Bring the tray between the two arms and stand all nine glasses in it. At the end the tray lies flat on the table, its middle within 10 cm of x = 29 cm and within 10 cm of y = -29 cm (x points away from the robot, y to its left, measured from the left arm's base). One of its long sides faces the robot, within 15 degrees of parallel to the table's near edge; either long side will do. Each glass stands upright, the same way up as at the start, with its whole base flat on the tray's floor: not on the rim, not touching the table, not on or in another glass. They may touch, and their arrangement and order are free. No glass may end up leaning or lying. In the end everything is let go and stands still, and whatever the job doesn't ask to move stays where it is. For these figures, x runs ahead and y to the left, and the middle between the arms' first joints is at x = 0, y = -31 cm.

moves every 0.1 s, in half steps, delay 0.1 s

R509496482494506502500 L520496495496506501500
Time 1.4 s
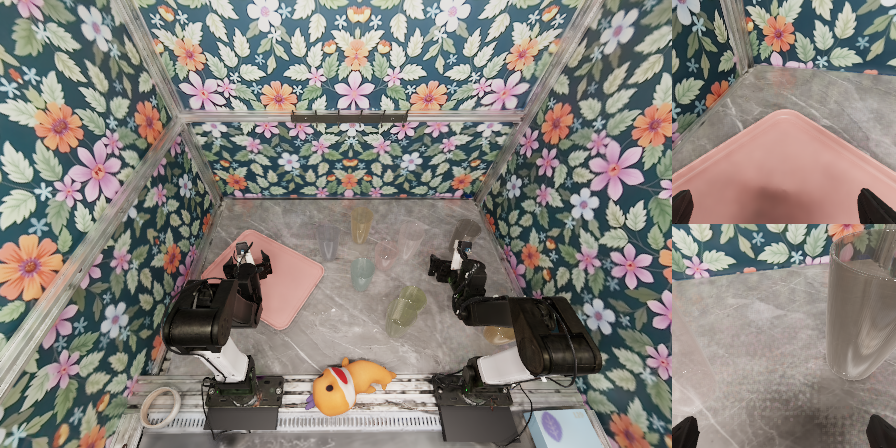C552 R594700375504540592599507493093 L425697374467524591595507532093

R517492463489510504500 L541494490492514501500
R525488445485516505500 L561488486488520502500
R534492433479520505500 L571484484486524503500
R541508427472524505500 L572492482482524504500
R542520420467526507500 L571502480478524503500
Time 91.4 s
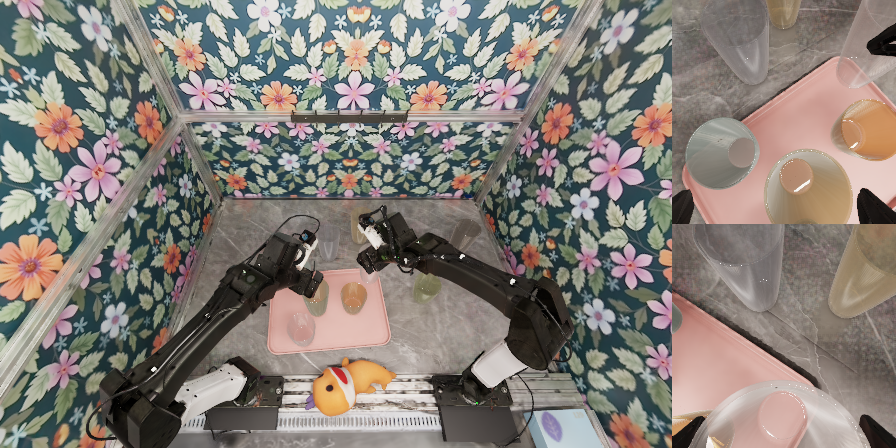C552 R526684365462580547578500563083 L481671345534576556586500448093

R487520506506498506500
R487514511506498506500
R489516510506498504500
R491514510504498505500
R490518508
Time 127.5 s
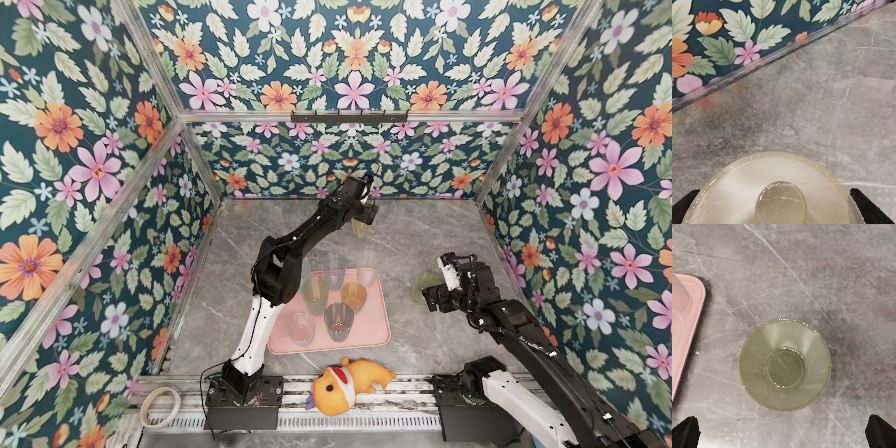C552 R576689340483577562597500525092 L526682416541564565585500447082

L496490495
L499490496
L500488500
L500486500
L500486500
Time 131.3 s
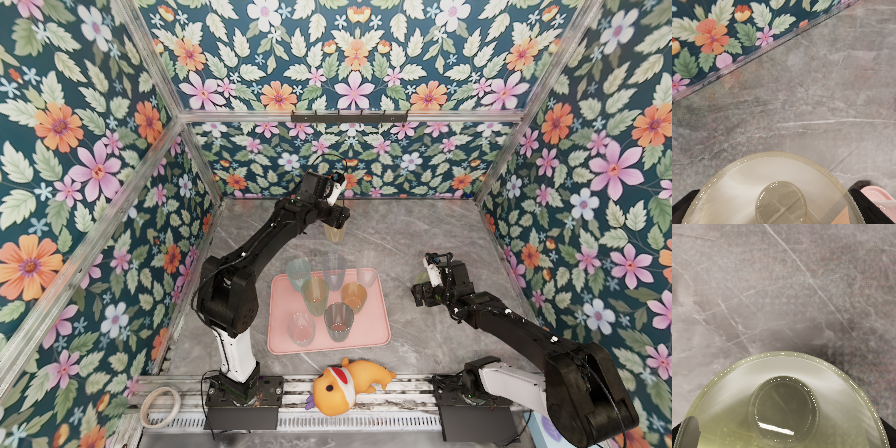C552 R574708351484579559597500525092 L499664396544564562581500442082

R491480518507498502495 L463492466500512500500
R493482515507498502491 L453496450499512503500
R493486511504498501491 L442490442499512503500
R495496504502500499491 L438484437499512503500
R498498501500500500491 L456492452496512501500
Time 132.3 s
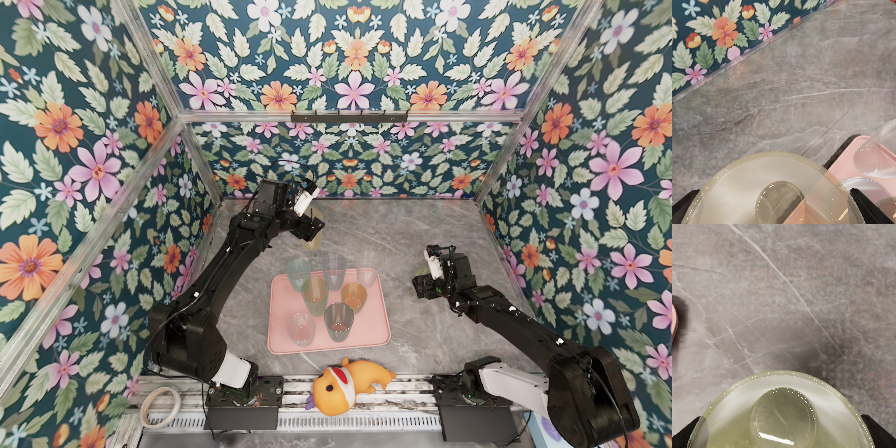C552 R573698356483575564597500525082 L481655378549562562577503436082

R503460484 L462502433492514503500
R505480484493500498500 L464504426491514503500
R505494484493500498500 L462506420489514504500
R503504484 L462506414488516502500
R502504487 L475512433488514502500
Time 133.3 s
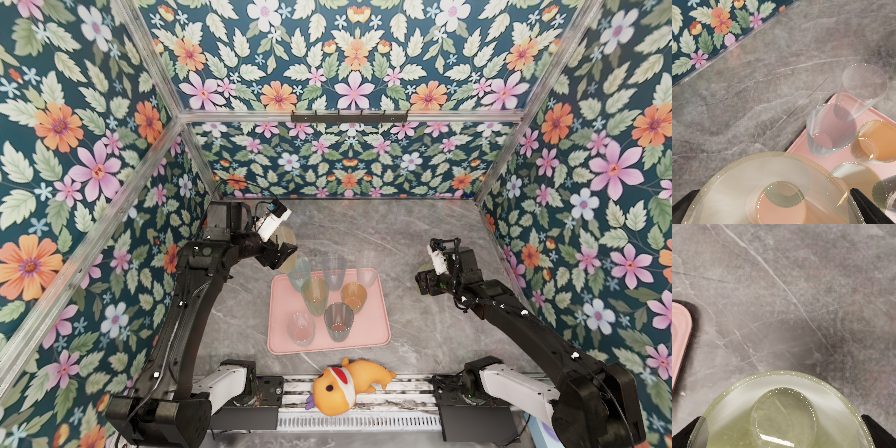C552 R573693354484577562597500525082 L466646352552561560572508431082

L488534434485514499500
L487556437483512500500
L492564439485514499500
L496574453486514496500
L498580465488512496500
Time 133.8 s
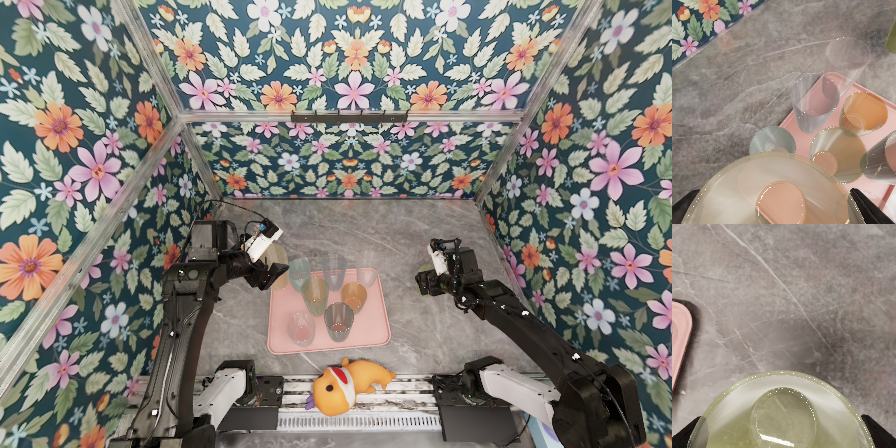C552 R573693354484577562597500525082 L462653341553563557569507428082

L504588480490510495500
L507590489494508496500
L506588500498508494500
L506558506501506496500
L505556509502506495500
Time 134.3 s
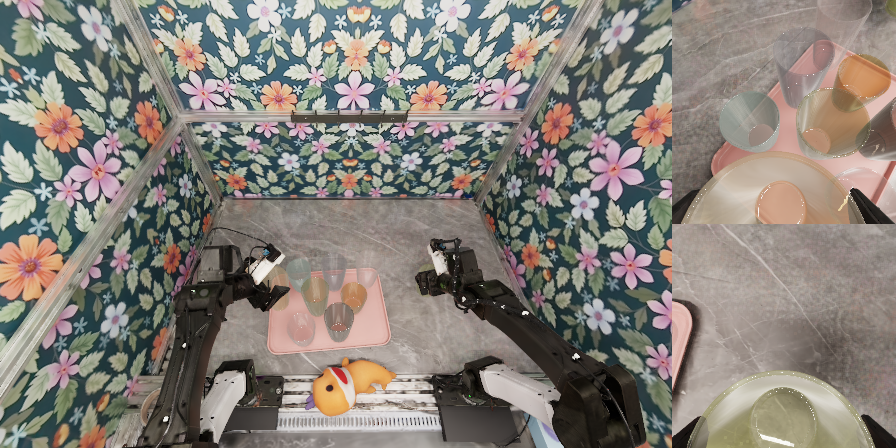C552 R573693354484577562597500525082 L462672337554567552568502427082

L506554511504506494500
L504566507501506496500
L506560506499506496500
L505534509501504496500
L504528507501504496500
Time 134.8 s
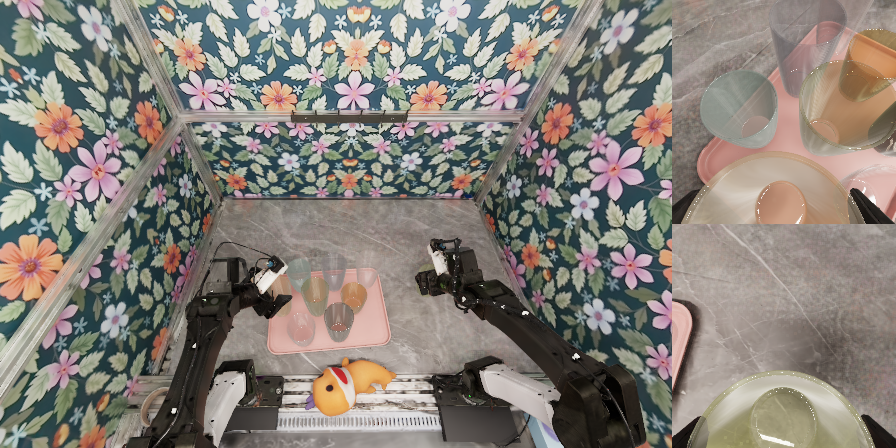C552 R573693354484577562597500525082 L462683337554566553568504426082

L504528505501504496500
L504532501498504494500
L506526500496504495500
L506520500496504495500
L506520500496504495500
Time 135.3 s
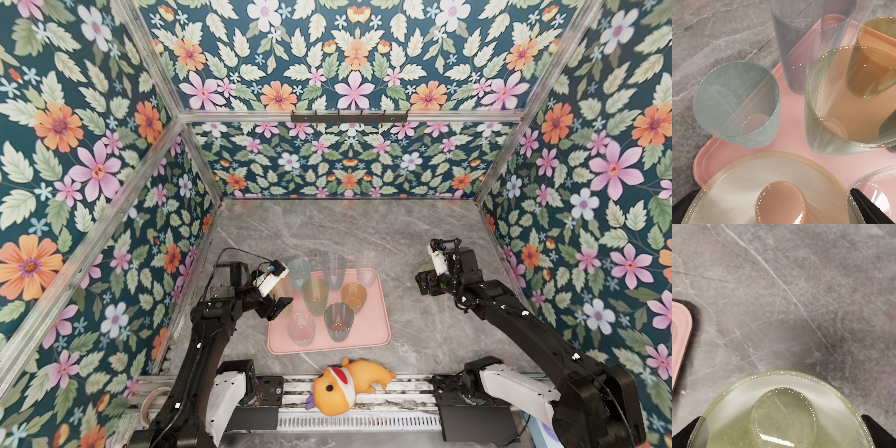C552 R573693354484577562597500525082 L462687338554565554567506426082

L506526498494504496500
L505528496494504494500
L505524496494504496500
L505518496494504494500
L505514496494504494500
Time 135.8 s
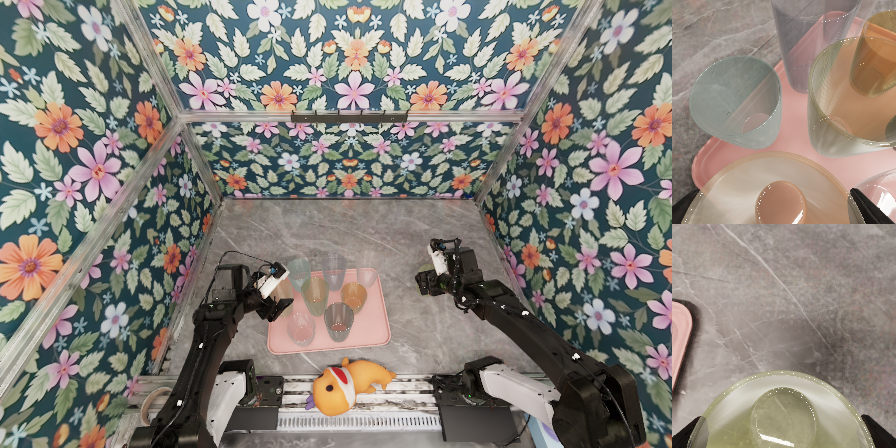C552 R573693354484577562597500525082 L462690338554564555567506426082

L505510496492504494500
L507512496492504494500
L506512494492504494500
L506510494492504494500
L504508494494504496500
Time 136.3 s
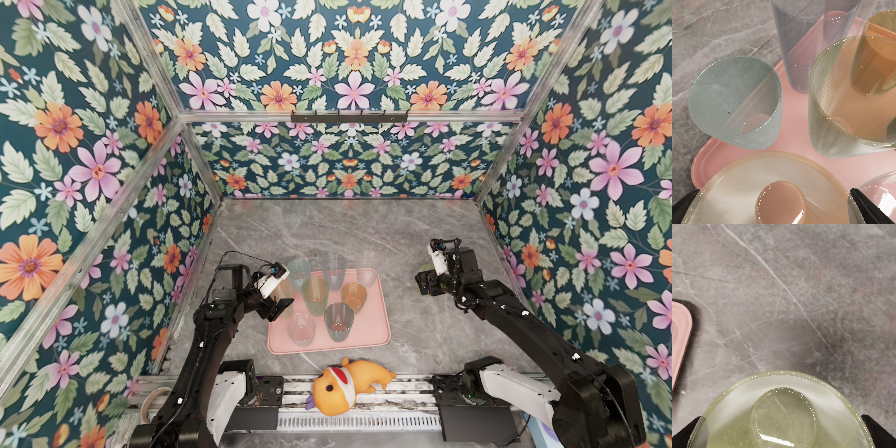C552 R573693354484577562597500525082 L462690339555564554567505426082

L504506494495502498500
L502504495
L502504495
L501504496
L501504496
L501502497
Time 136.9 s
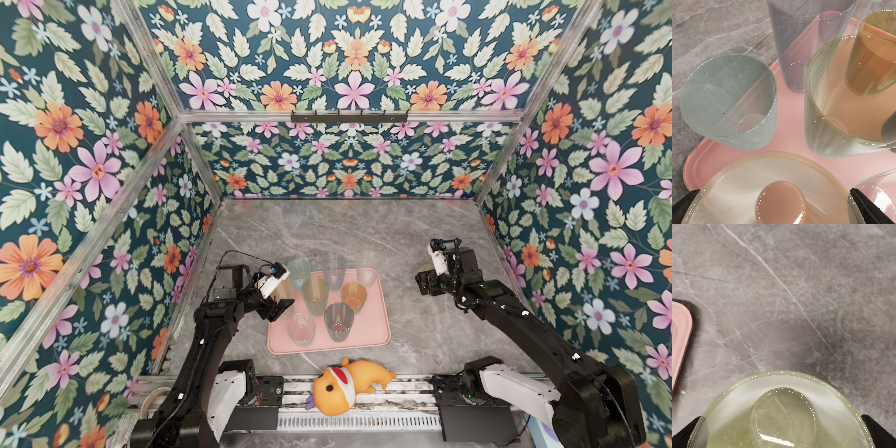C552 R573693354484577562597500525082 L463691338556564552566503425082

hold
hold
hold
hold
hold
R482498489500492500500 L499498503500500500514
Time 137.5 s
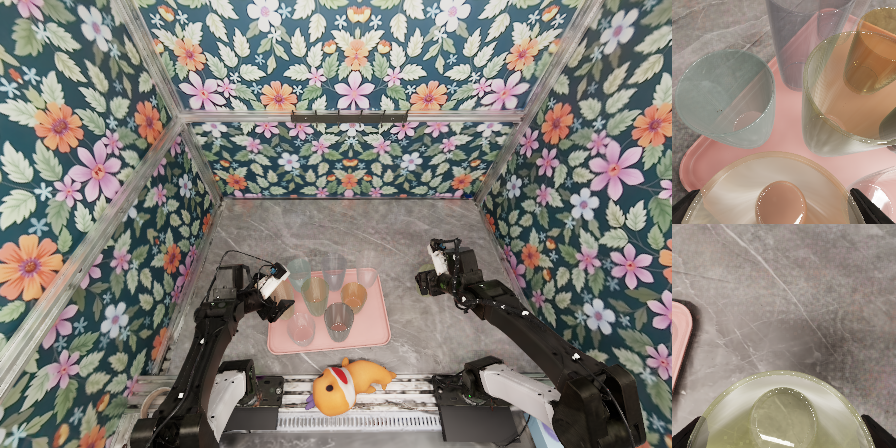C552 R573693354484577562597500525082 L463691338556565552566502425082

R464496476500482500500 L499498503500500500512
R447496463500474500500 L499498503502500499508
R442500454498470501500
R443504450495470498500 L500476500
R445506449493470498500 L500456500
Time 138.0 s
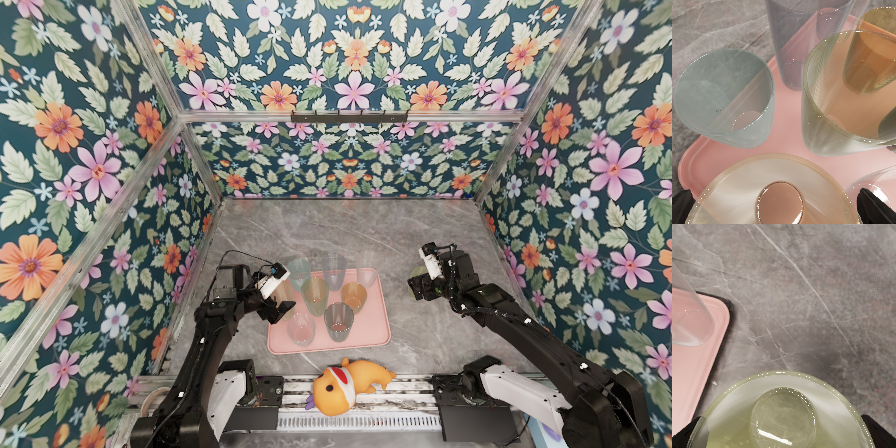C552 R563691349473575561592501539082 L463691338556565551566502425093

R445506449494470496500 L500434500
R445506449494470496500 L501426497
R445504449494468496500 L503430490496498499500
R447504450494470496500 L506436485492496501500
R446500453497470497500 L514450480484482503500
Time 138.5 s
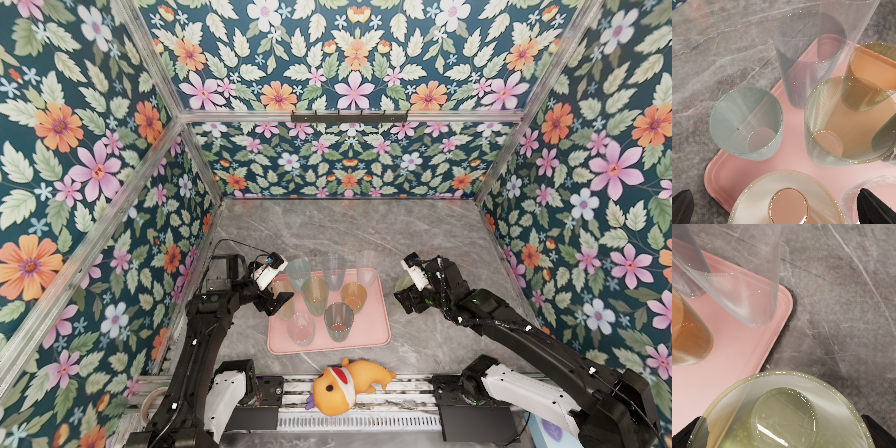C552 R551691339461576553582502557082 L463676339556563554566505425093

R444496454497470499500 L520464478479468505500
R442494454499470498500 L522484478475454508500
R443490456499470498500 L510496486472440510500
R440490459499468498500 L498504494474434511500
R439486464499470498500 L490502501477430512500
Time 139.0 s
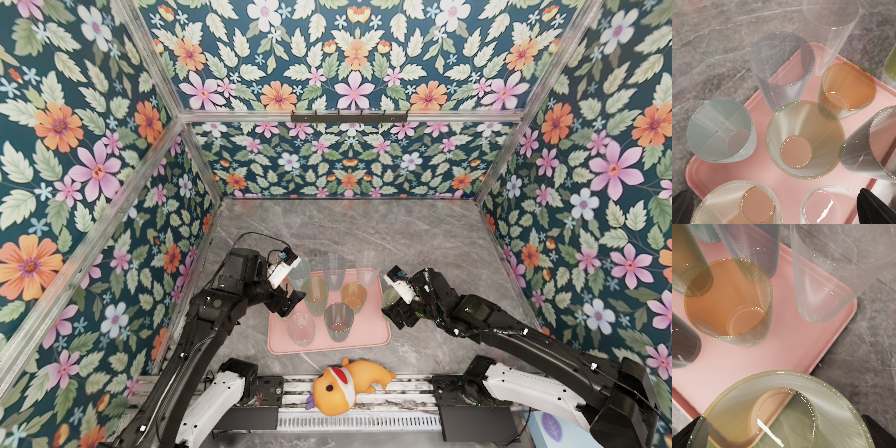C552 R539691330451576542568503573082 L473670333548570552574499433093

R437494464502470499500 L478502510487442511500
R437502464503470501500 L471502514492456509500
R452522476503478501500 L465504516498468507500
R466534488503486501500 L472500512499478504500
R480540496503492501500 L478496510501484504500
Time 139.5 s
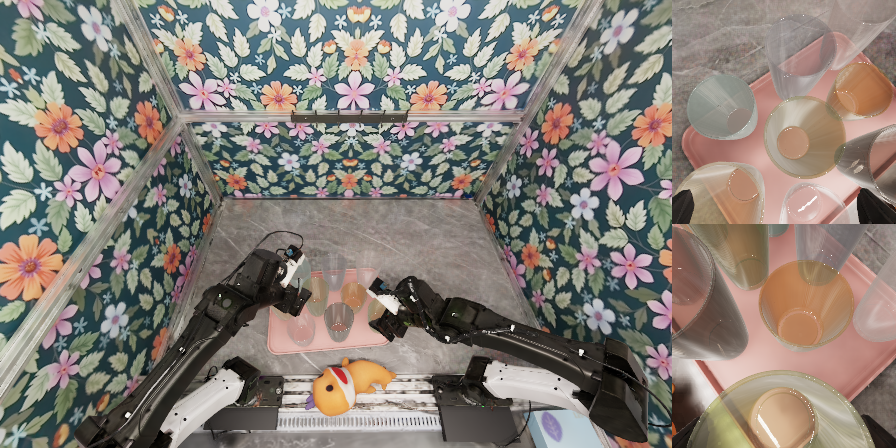C552 R530694323445577534555503583082 L473671333536576554585497448093

R489540498502494499500 L482496508503488503500
R488530502 L486494509503490503500
R488526502 L491496505503494501500
R490522501 L495494504
R494520500
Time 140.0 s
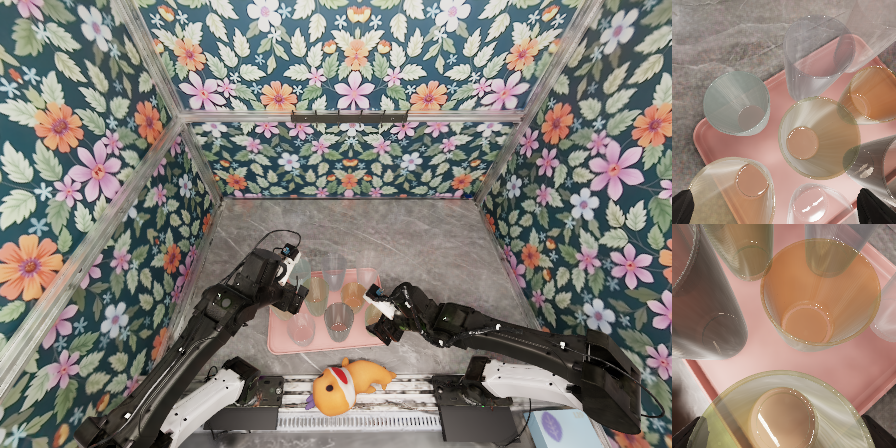C552 R529700323445577533554503584082 L471671335531576557588499453093

R494518500
R496520499
R495524498
R497522497
R496516499
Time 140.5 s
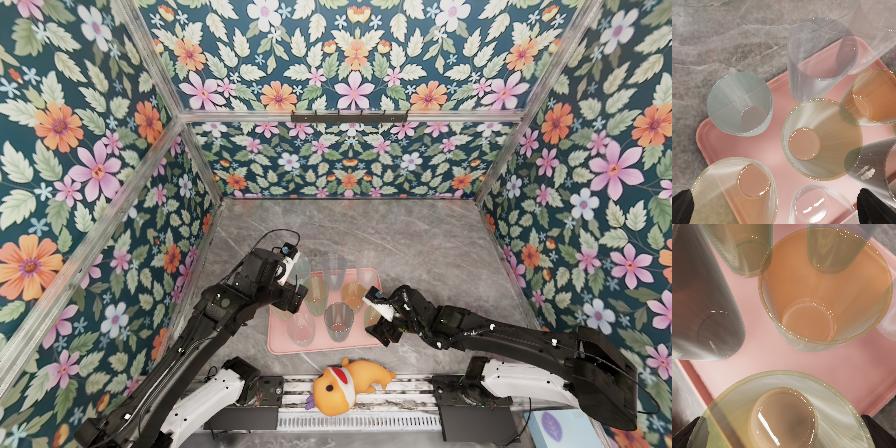C552 R529703323445576534554502584082 L471671335531576557588499453093

R496510499
R496506499
R497508497
R499508496
R499508496
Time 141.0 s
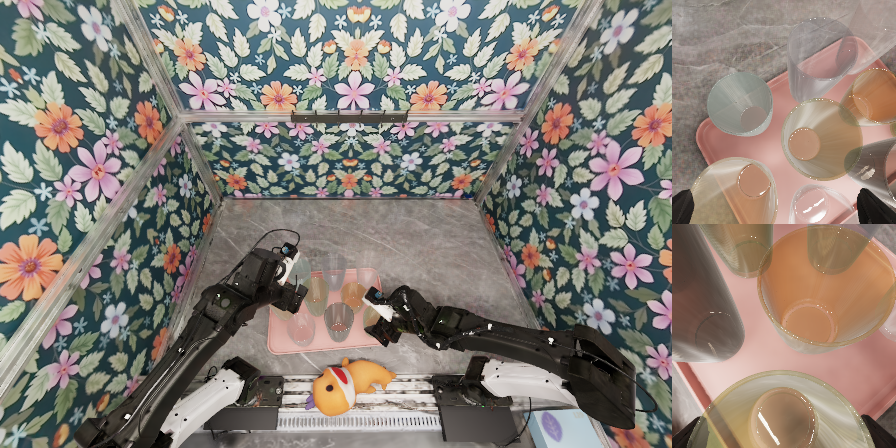C552 R528704323444576534554502584082 L471671335531576557588499453093

R501508496
R501506497
hold
hold
hold
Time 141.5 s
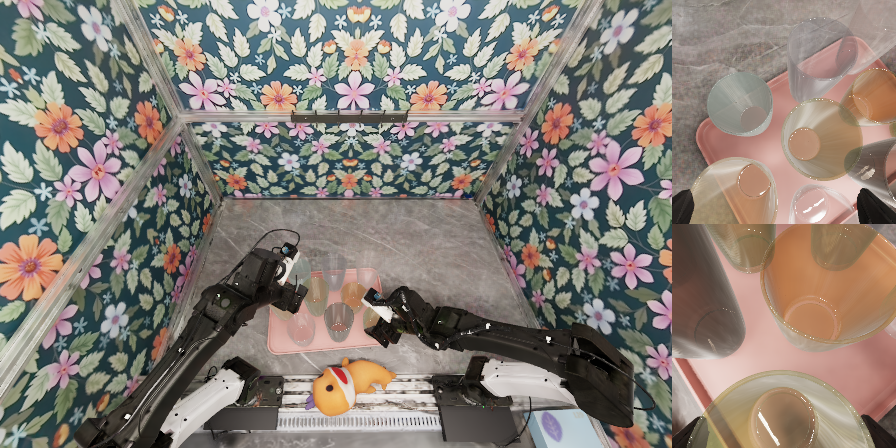C552 R528705323445576533553502585082 L471671335531576557588499453093

hold
R500500500500500500514
R500500500500500500511
R500500500500500500508
hold
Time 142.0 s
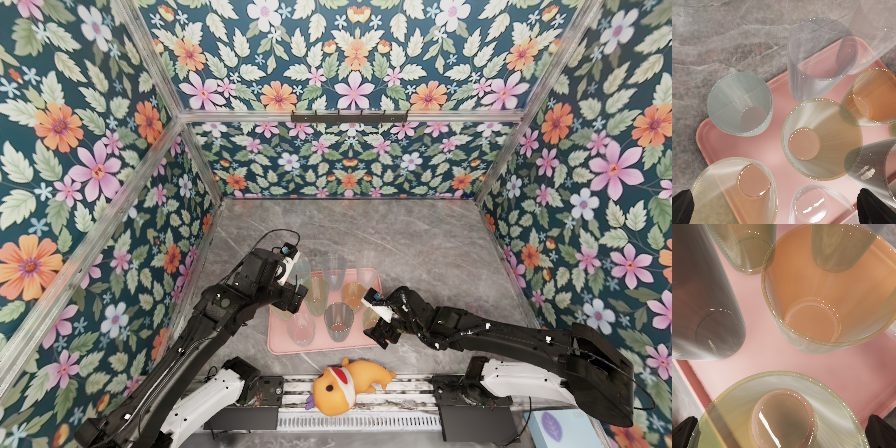C552 R528704323444576533553502585092 L471671335531576557588499453093

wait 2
R509482495
R514464493
R527418486
R532378483
R541356478
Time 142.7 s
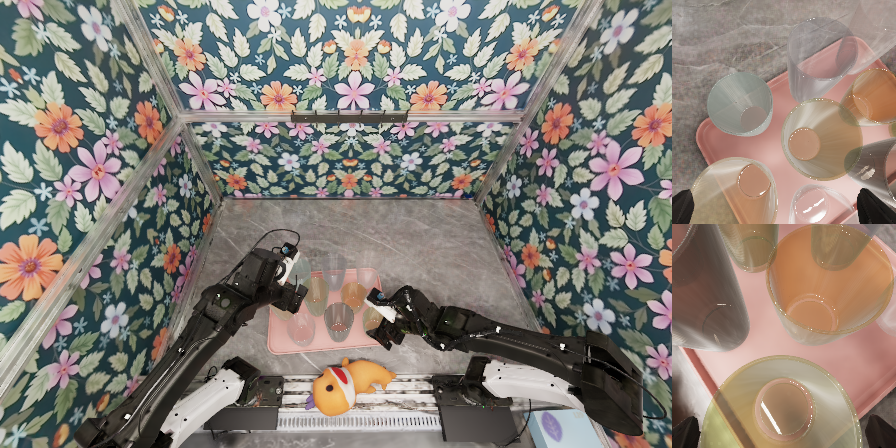C552 R530695322443575534552502585092 L471671335531576557588499453093

R556364466
R564406463492502490500
R562436464489502487500
R555452469489502487500
R550450472492502488500
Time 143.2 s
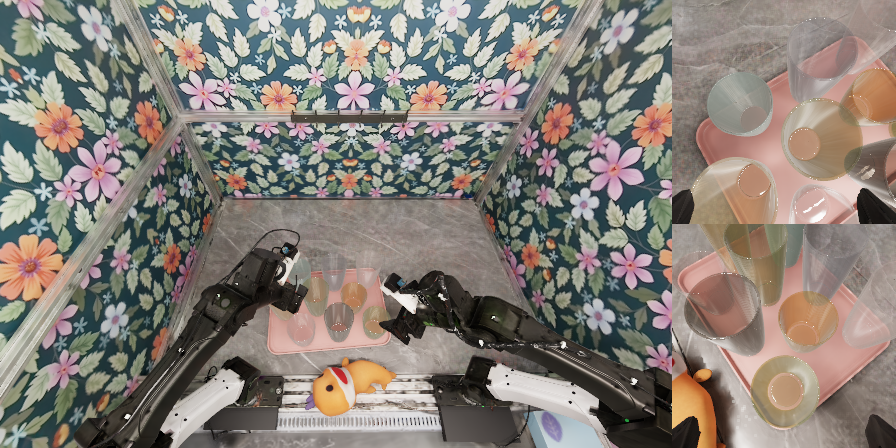C552 R537672317441574534552502585092 L471671335531576557588499453093

R543444477495502491500
R541442478496502495500
R532462483
R524480490
R516492492
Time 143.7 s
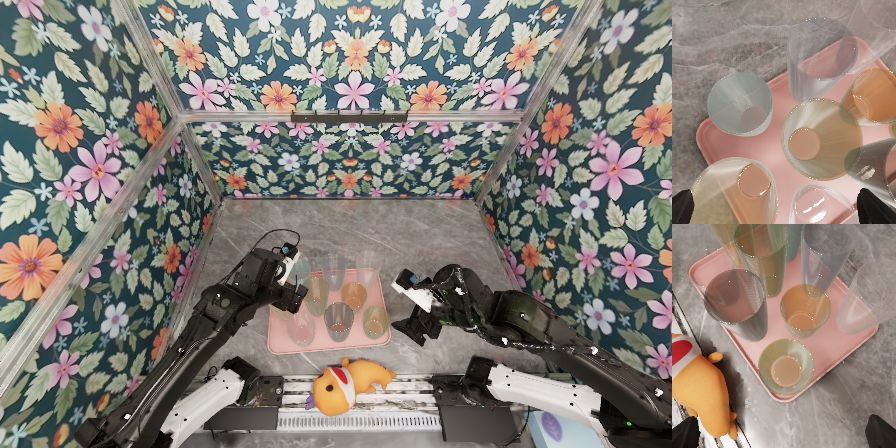C552 R541664314443575533552502585092 L471671335531576557588499453093

R511492496
R510486499
R508486499
R506486500
R502490499
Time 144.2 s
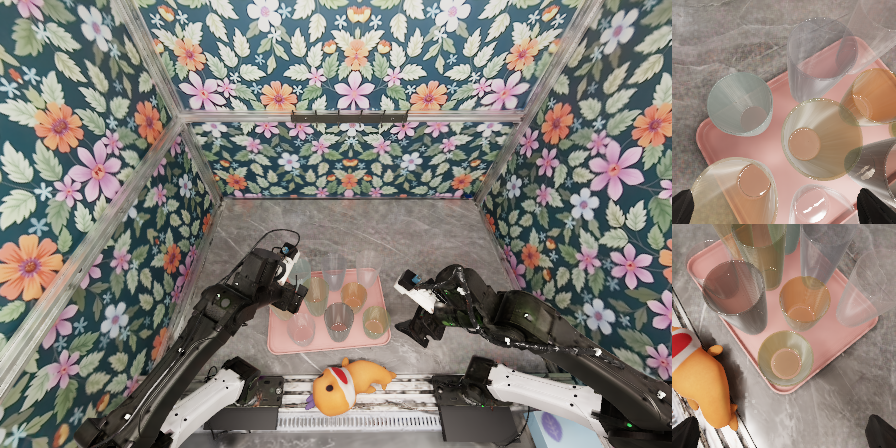C552 R543664313444576532553502585092 L471671335531576557588499453093

R502494499
hold
hold
hold
hold
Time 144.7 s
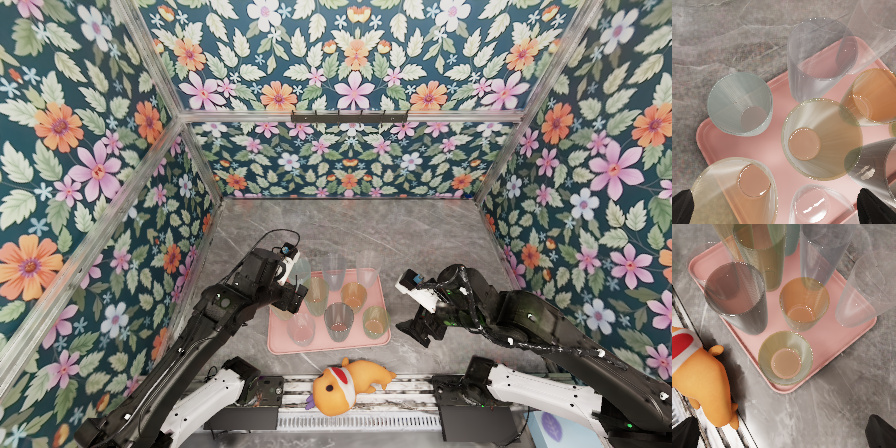C552 R543663313444576533553502585092 L471671335531576557588499453093

hold
hold
hold
hold
hold
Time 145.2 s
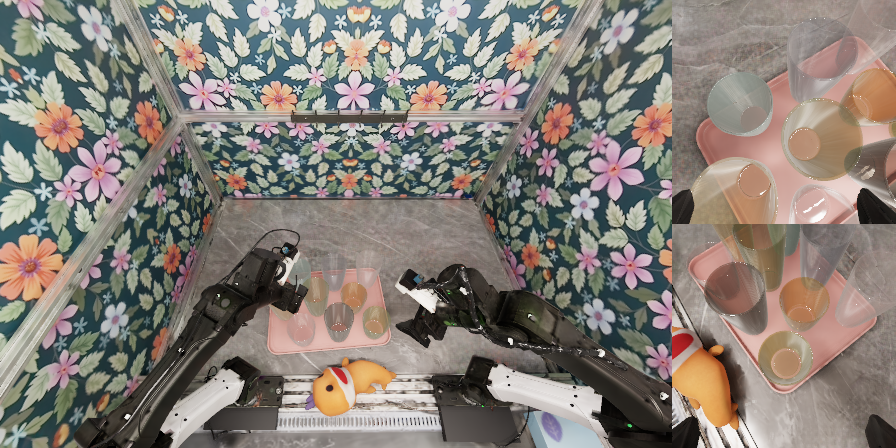C552 R543663313444576533553502585092 L471671335531576557588499453093

hold
hold
hold
hold
hold
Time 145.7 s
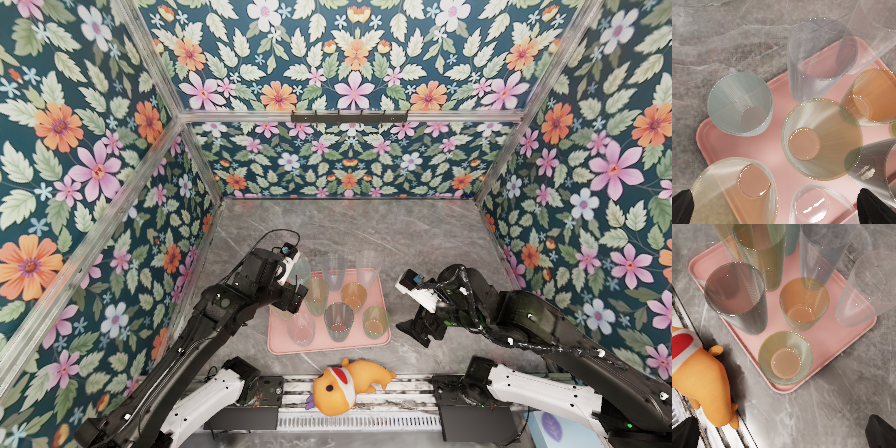C552 R543663313444576533553502585092 L471671335531576557588499453093

done
